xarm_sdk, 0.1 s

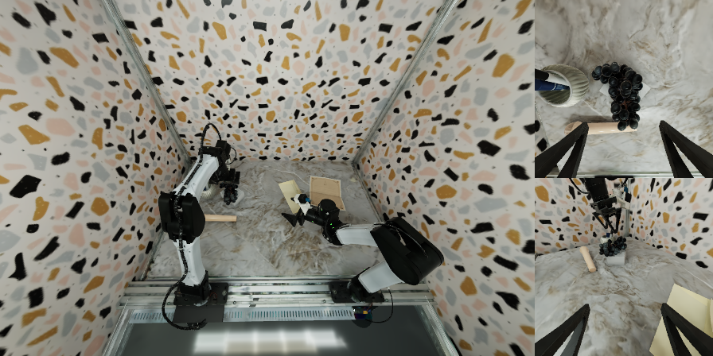R 321 -54 131, 52 83 -23, 85 -53 -1, 94. L 441 247 163, 23 0 -97, -1 -100 -1, 94. Camera -53 60 794, 64 -2 -77, -1 -100 1
right.set_servo_cartesian([321.2, -53.6, 131.4, -176.6, -76.9, 54.5])
right.set_gripper_position(844)
left.set_servo_cartesian([441.3, 246.5, 162.9, -179.7, -13.3, -0.5])
left.set_gripper_position(847)

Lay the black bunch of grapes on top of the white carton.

right.set_gripper_position(850)
left.set_servo_cartesian([441.6, 246.5, 159.7, -179.7, -13.0, -0.6])
left.set_gripper_position(850)
